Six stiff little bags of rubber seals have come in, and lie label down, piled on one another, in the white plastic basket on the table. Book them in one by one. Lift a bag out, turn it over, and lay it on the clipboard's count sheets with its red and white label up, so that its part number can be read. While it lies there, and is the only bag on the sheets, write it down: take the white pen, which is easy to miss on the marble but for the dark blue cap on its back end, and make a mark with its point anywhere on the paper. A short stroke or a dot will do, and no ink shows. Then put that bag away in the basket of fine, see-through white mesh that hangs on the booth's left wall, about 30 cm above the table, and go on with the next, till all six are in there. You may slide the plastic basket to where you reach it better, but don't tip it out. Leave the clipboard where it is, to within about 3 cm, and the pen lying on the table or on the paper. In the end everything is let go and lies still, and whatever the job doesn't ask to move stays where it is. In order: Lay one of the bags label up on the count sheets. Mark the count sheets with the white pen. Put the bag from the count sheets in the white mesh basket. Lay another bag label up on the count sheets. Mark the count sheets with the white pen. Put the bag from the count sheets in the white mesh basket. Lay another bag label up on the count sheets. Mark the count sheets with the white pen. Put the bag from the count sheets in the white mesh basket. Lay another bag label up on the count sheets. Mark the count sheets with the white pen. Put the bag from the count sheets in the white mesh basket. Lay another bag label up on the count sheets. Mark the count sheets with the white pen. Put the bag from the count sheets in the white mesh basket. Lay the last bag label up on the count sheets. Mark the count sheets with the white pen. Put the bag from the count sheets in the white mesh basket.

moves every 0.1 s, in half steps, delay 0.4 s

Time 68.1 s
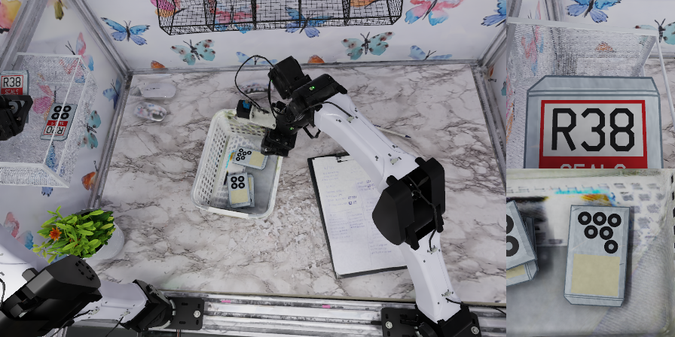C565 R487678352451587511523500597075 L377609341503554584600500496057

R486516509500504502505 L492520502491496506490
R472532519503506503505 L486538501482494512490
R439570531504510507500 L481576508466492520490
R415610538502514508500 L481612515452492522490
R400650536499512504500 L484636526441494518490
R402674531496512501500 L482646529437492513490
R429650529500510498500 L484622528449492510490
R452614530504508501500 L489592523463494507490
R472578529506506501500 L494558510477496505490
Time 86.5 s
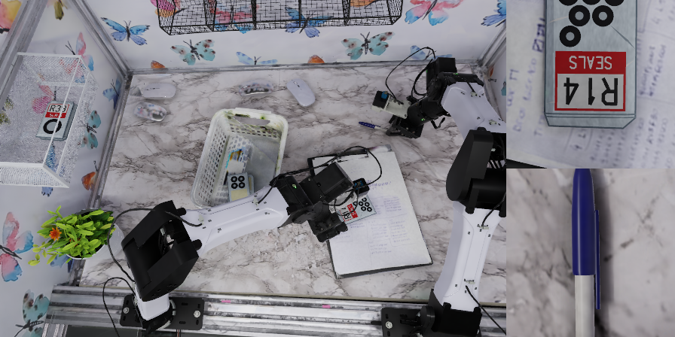C565 R573710374463591519541498591036 L525695309540590514534499406085

L509492502
L504502499
hold
hold
L500504500
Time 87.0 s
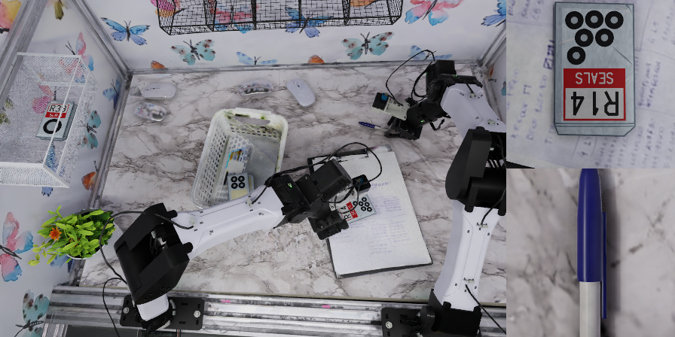C565 R572712374460590518540500592036 L526691310545588516533501406085

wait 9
R500502500500500498488
R500504500500500498488
R500504498500500498469
R501506498498500499475
R498488499500500500492
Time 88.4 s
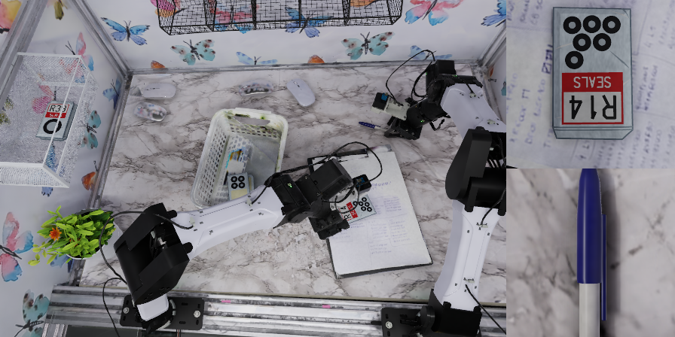C565 R572712374460590518540500592033 L526690310546587516533500405085

R498470499500498502493
R487436497509498512493
R477402499517498521493
R459384481530496540493
R448366469542496556493
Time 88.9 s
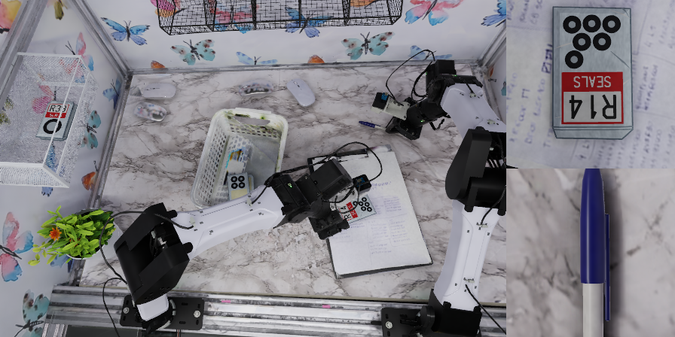C565 R572712374460590518540500592007 L526690310546587516533500405085

R438372453549496571493
R436384453553496578493
R433404450552494580493
R434410448549494579493
R441422450543494570493
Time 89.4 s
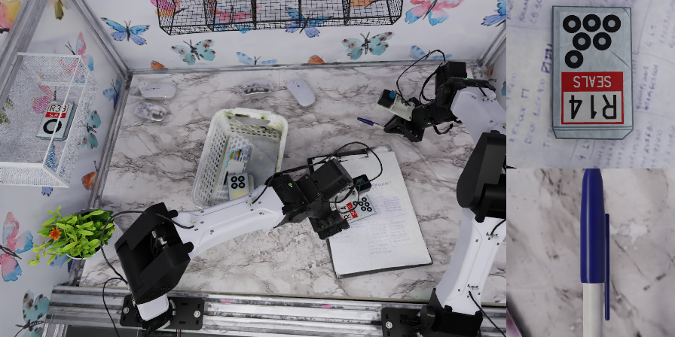C565 R567701369444579524540500592007 L526691310546588516533500405085

R450430454541496560493
R466456469533496544493
R479482478525498529493
R490498494520498516493 L512506506501500496500
R495514495512498509493 L523514511503498493500
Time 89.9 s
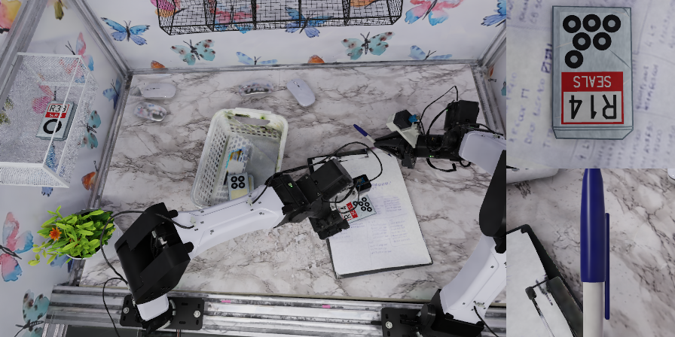C565 R555693354416541536541503591007 L526691310546588516533500405085

R497524497507498504493 L550536519505498486500
R498526492 L572554526508498482500
R497518488 L578562527508498480500
R499514488501498504493 L575560522508498482500
R503510485 L557538515507498484500
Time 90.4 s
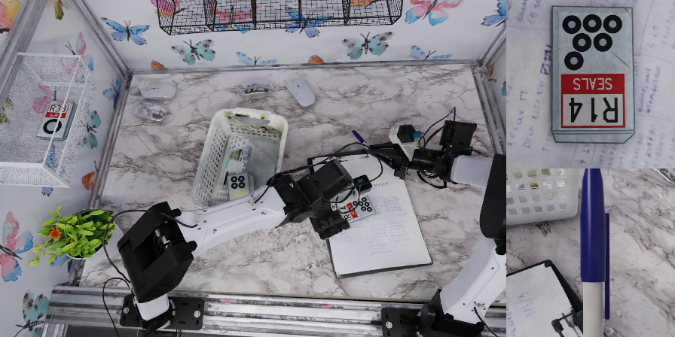C565 R552694350411525539541500591008 L527692311545588516533500405085

R508512482 L545520508507500486500
R512512481 L533504502506500488500
R514512482 L524504498504500491500
R511510487 L519504495503500495500
R506510490 L515502492
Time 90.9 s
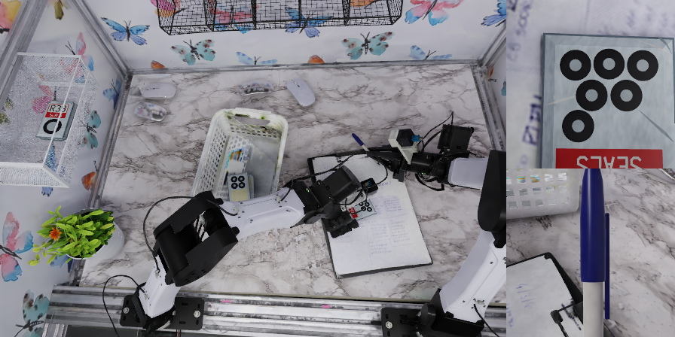C565 R552697350411523539540499592008 L536708315549586517534500406085

R502510491 L512502491
R500510492 L510502491
R500510492 L510502491
R501510494 L509502494
R501510494 L503504497
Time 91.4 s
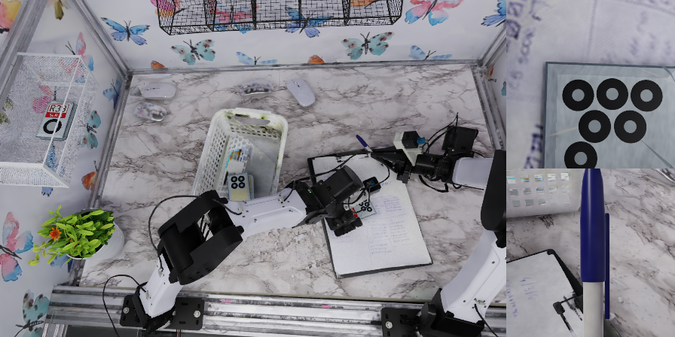C565 R554697349410521539539499592008 L538708316551584519534500406085

R501510494
R501510494
R501510494496502499493
R501510494496502499493
R501510494496502499493
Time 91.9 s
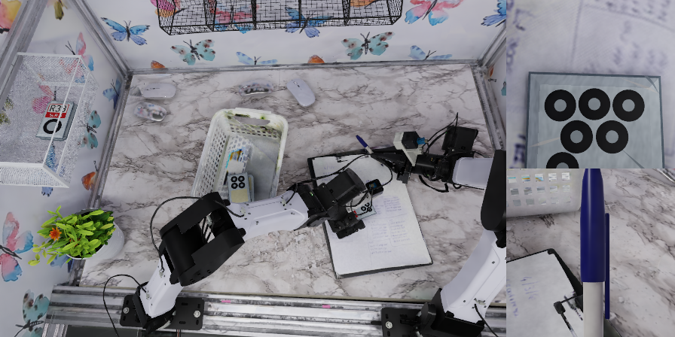C565 R554697349410522538539498592008 L540708315553583519533500406085

R501510494
R501510494
R501510496 L498502499
R499510496495502497493
R499510496495502497493
R499510496495502497493
R499510496
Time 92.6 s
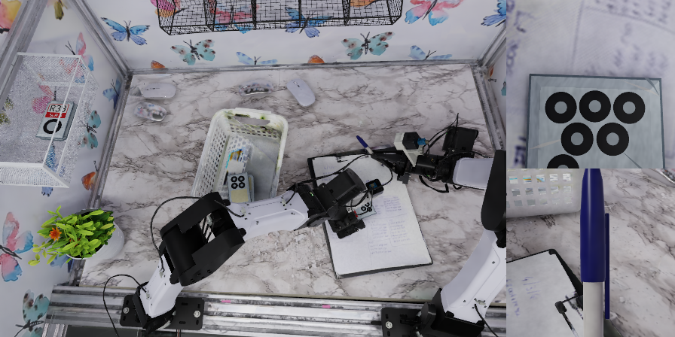C565 R554697349410521538539498592007 L540708315553583519534500406085

R499508496
R499508496
R499508496
R499508496
R499508496
R499508496
R499508496
R499508496
R499508496 L498502500498500500461
R499508496 L498502500498500500461
R499508496 L498502499498500500479
R499508496 L498502499498500500489
R499508496 L498502499498500500489
R499508496 L496502501498500500489
R500504492491502496493 L496502501
R499498488486502495493 L496502501
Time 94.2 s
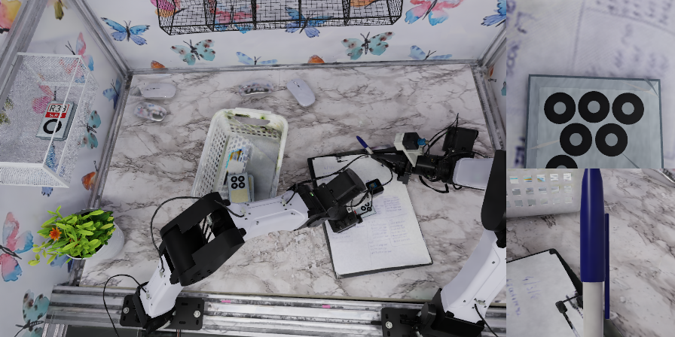C565 R554697348410521538539498592007 L540708315553583519534500406057

R507500494477502481493 L496494499
R514502505470502468493 L493486497499498502490
R530516532464500445493 L482452500500492502490
R542526550464496424493 L468420505502486501490
R551530568465492414493 L441372510506474499490
R549536569463488412493 L426330519510464491490
R543536570467490419493 L416304528517458484490
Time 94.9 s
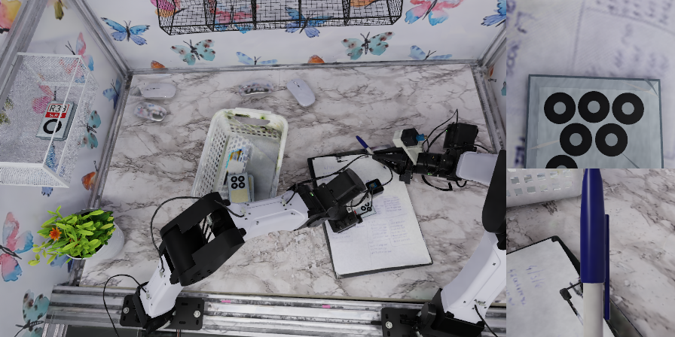C565 R556698349413532537541506591007 L540708315553583519534500406057

R542528572473492426493 L410302535518454481490
R529520563487494445493 L388334539517452486490
R517512556497494462493 L371364538516454488490
R504506534504494481493 L352394537514454491490
R495502530510496491493 L342404537514456491490
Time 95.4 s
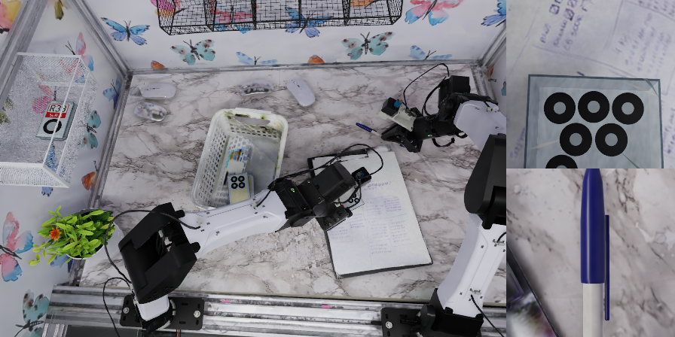C565 R566705366441578523541504591007 L528688315549582529548502412057

R489494523512496499493 L342406537514456491490
R485488524513496501493 L344406534514458491490
R485486524513496503493 L347410532514460491490
R485486524513496503493 L344416528515460492490
R485486524513496503529 L346418526515462492490
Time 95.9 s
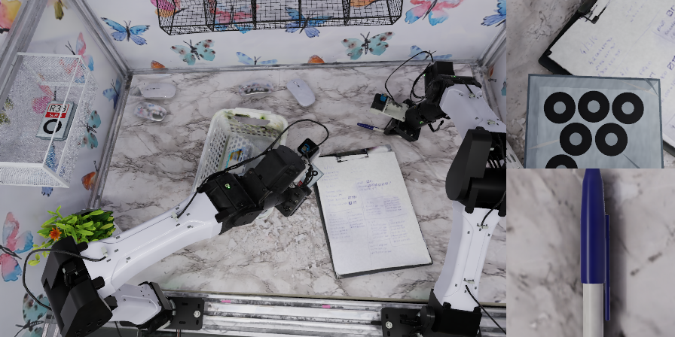C565 R571711372459590516540502592007 L501667321542577547571504430057

R485486524513496503529 L348418525515462492490
R486476526513496503521 L352418524515464492490
R487468524513498501500 L358416523515468492490
R475438518513508501540 L362408524517470492490
R466408514515518501540 L365396527519472492490
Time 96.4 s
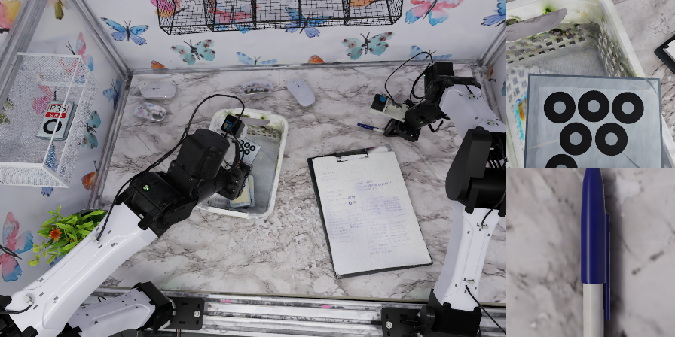C565 R571712372459590516540502592025 L470653328530573562588504453057

R429378494515532501521 L371388526521476491490
R401356480516544500500 L376386523521480491490
R372356464517554502500 L396370522521490493490
R360372457515560503500 L415360522521500495490
R361394448511566502500 L424354520524510496490
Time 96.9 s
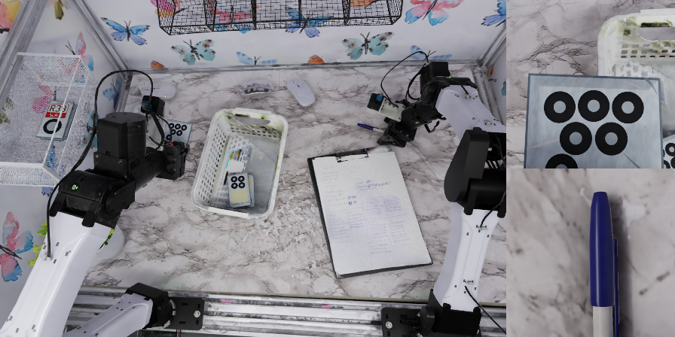C565 R567710371459590517543502590074 L437643334510570570599502483057

R366410445507568503500 L425358513526518498490
R371414442504570501500 L403396506523518501490
R375412441504572501500 L386430504519520504490
R377412438506572499500 L375462500515516505490
R379412432505572497500 L377470502514516505490
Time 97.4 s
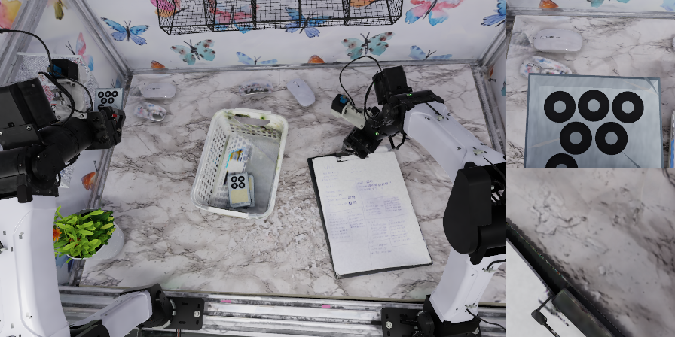C565 R538692355468591525564501577075 L411621341503563577600498498057

R376402436508572498500 L413462498516514509490
R377404438510572498500 L443450495517510512490
R380434442508570498500 L486448493517512512490
R383466439505568497500 L505446495517512512490
R396506442506564499500 L512454497515510511490
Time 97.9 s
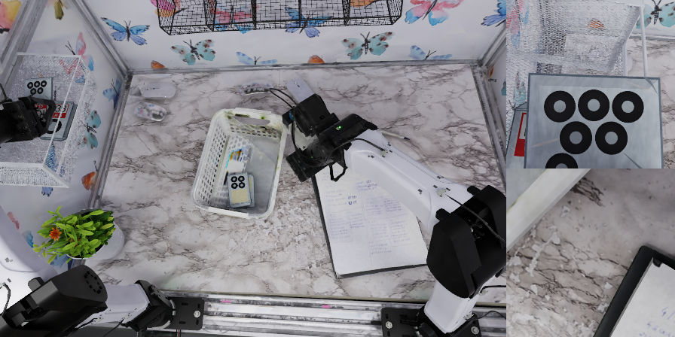C565 R508682338482594530584499554075 L380616342502561579600494502057

R401526447508560500500 L510460498512508509490
R423524460509546504500 L507462496512506509490
R432508475510534508500 L508460498512506509490
R466486494511524510500 L505466497512504507490
R490470509512518509500 L503472497510504506490
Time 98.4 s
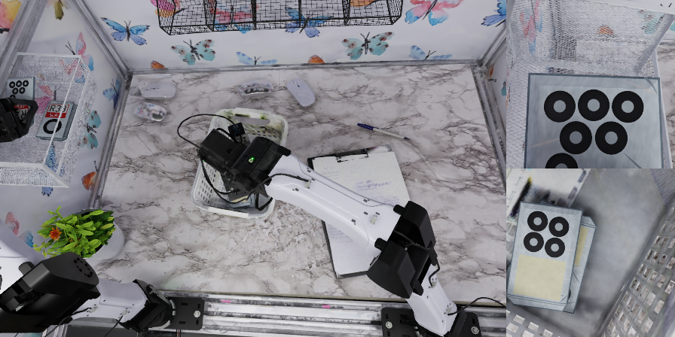C565 R476675323493593536596497526075 L375614342503559581600495500057

R504468516512514506500 L501482498507502504490
R504470518510510506500 L501484498505500505490
R502470516510508506500 L502488500
R497470515510506506500 L503490497
R497472515510504506500 L501494498
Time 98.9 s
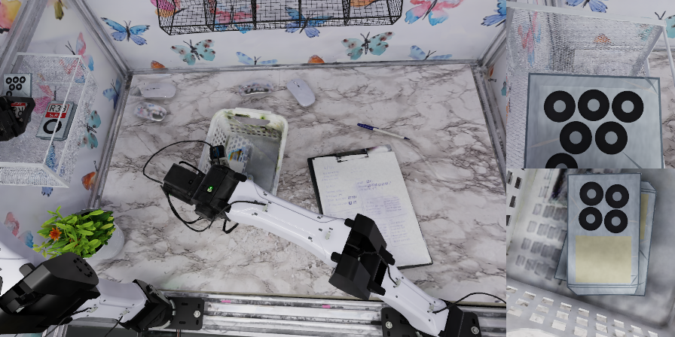C565 R465682316498593537599497513075 L376611342504556583600497497057

R499476513507502504500
R501488506
R501490504 L499504502
R499492502 L499506502
R498492500 L499504502
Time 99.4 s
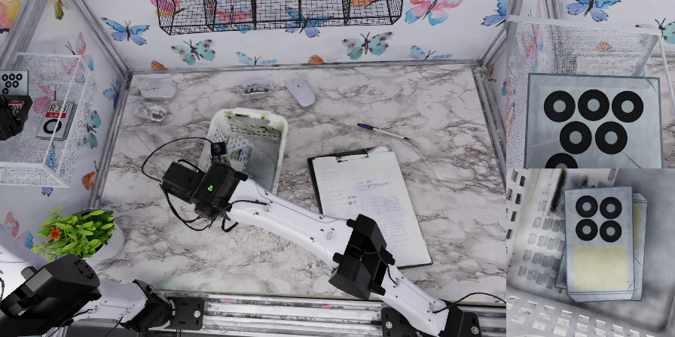C565 R465679317498591540600498510075 L376609341503554584600499496057

R498492500 L498504500
R500492500 L498504500
R500492498 L498504500
R500494500 L498504500
R500494498 L498504500
R500494498 L498504500
R500494498
R500494498
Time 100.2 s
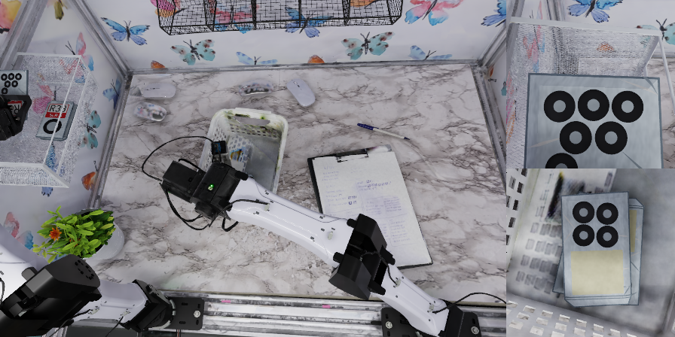C565 R466679318499591541600497509075 L376609341503554584600500497057

R500494500
hold
hold
hold
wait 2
R491516514500498502505 L492522502491498506490
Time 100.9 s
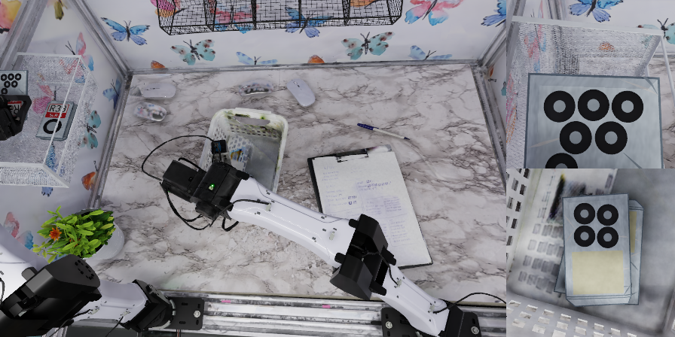C565 R466678318498591542600498509075 L376609341503554584600500497057

R484530528501494506505 L486540501482496512490
R483564557501492506500 L483578508465494518490
R485600577501492504500 L485614514448494522490
R487618577499492502500 L487632524439494518490
R485632569498492500500 L484632528436494515490
R485638541495492497500 L485602524451496511490
R485632516493494496500 L488566517470498511490
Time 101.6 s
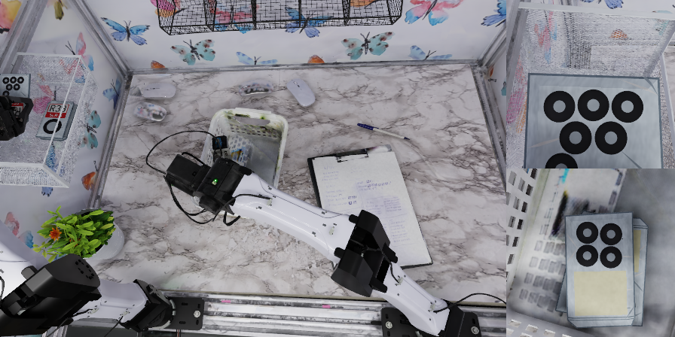C565 R465680324496590543599500510079 L375613342497560580600506499057

R488610501493494496500 L495532503488500509490
R489590498493496496500 L498514499496502507490
R492578494493496496500 L501516498
R496574491490496494500 L503510495
R500570490490496494500 L503504497
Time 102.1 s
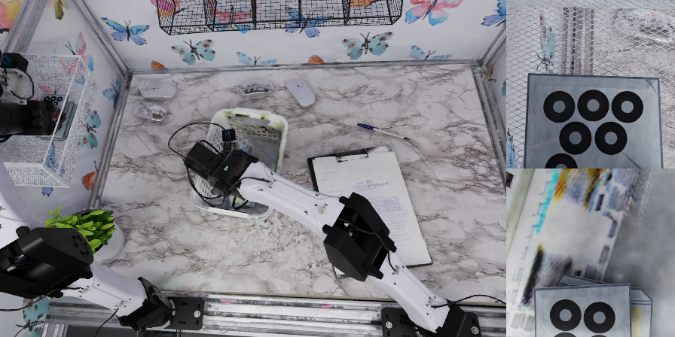C565 R467694335495590544599500510079 L374634349493581558599510498057

R500566490490496494500 L505502495
R502566489490498492500 L505502495
R502564489492498492500 L505502495
R502564489492498492500 L505502495
R502552489492498494500 L505502495
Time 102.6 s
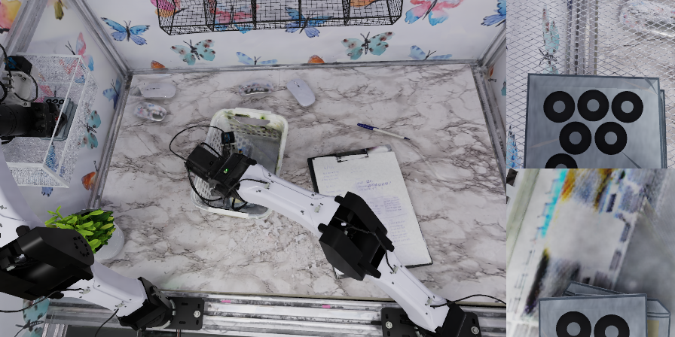C565 R465698336494589545599501511079 L373636349491582557599512498057

R502532491495498497500 L503502495
R499510496 L503502495
R496498499 L503502495
R496494501 L503502495
R498494500 L503502497
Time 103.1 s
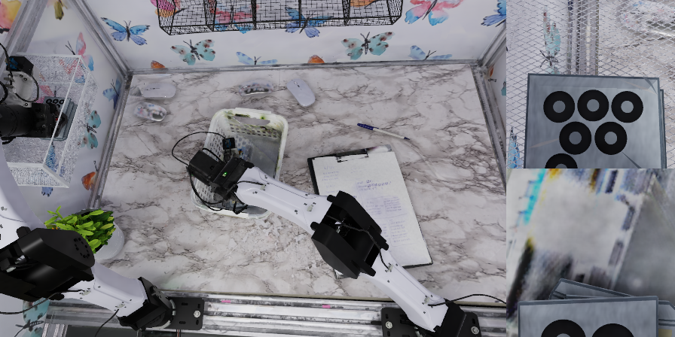C565 R466706335497591541599498512079 L373636349491581557599513497057

R500494500 L501502498
R500496500
R500494500
R500496500
R500496500
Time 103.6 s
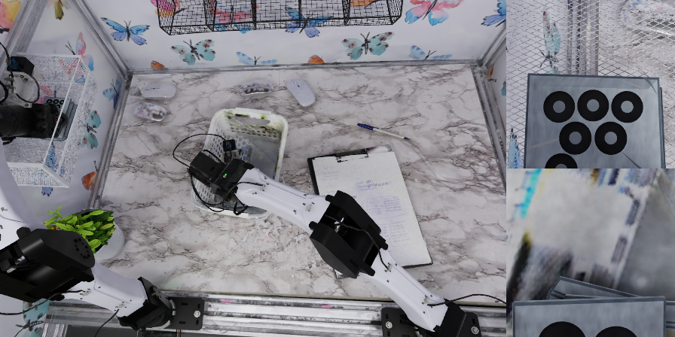C565 R466707335496591541599498512079 L373636349491582557599514496057

R500496500
R500496500
R500496500
R500496500
R500496500
R502496500
R502496500
R502496500
R500494500
R500494502
R500494500500500500466 L501500498498500499514
R500494500500500500466 L502500500498500499508
R498494500500500500482 L500498500500500498505
R498496500500500500489 L493490512505500503500
R498496500500500502489 L491488516507500504500
R498496500500500502489 L491490514507500503500
L493496514
R498496500 L493498512
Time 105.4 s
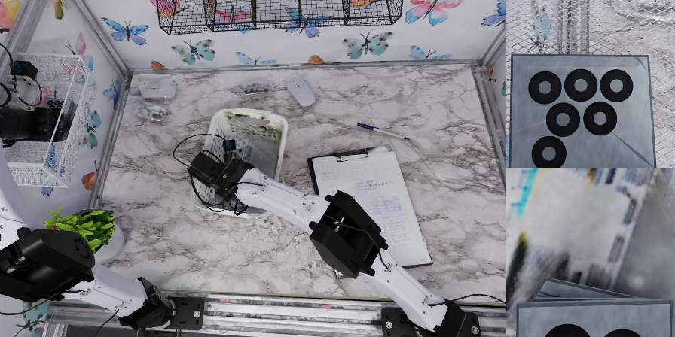C565 R466707335497591541599498512057 L375638347493584554599511496065

R498496500 L494500510
R500492500 L505474505514502499500
R500488498498500500490 L516448498525506494500
R492456500500498508490 L526400480544508486500
R482422504504496518490 L533356457559508480500
